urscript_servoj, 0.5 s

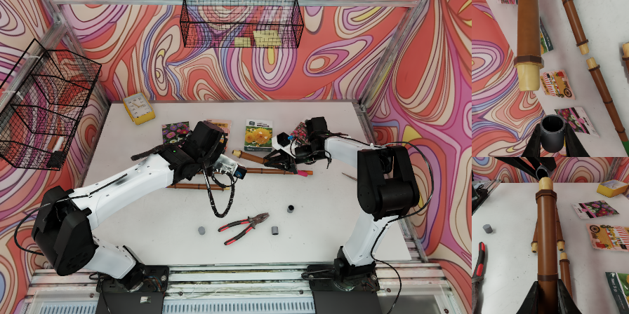R joints 9 106 64 -28 -67 -68, 335 -97 131, 0 93 -36, 100 0 1, 19. L joints -42 84 65 -27 -15 86, 329 63 190, 65 -26 -71, -59 42 -69, 21. Camera -144 14 854, 57 -1 -82, -1 -100 1
servoj([0.1611, 1.8506, 1.1113, -0.4806, -1.1741, -1.1936]) # right
rq_move(204) # right
servoj([-0.7385, 1.4635, 1.1265, -0.4778, -0.2535, 1.5002]) # left
rq_move(198) # left

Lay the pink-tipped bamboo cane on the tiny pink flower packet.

servoj([0.1608, 1.8478, 1.1154, -0.4836, -1.1719, -1.1972]) # right
rq_move(255) # right
servoj([-0.7600, 1.4999, 1.1536, -0.4083, -0.2800, 1.4943]) # left
rq_move(254) # left
